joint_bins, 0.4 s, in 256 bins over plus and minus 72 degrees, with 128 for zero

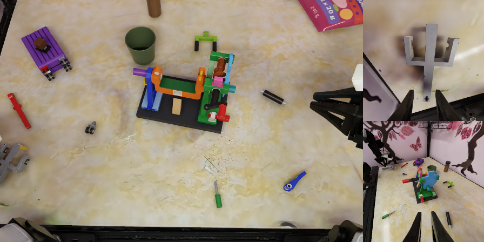R joints -22 66 51 -58 -72 -71, 248 -231 234, 45 84 -30, 88 -47 0, 18. L joints 53 77 45 -55 9 78, 147 461 55, 15 -4 -99, -43 -90 -3, 36. Camera -2 12 712, 41 1 -91, 1 -100 -1

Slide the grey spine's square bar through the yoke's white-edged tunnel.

128 128 128 128 128 128 49 128 129 129 127 128 128 98
